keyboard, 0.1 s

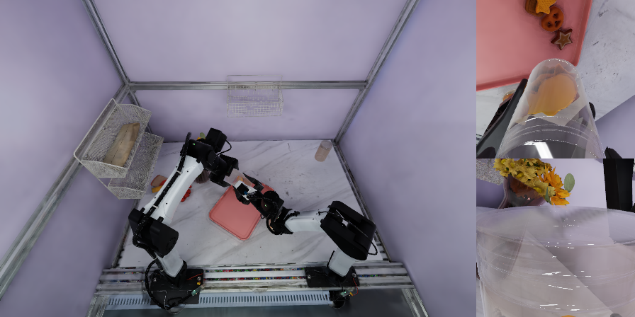R 7 706 449, -63 0 78, 67 -51 54, 63. L -26 648 436, 45 87 19, 44 -40 80, 66. Camera 899, 0 78 63, 100 0 0

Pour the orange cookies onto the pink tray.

R> x12 L> k1 q2 x16
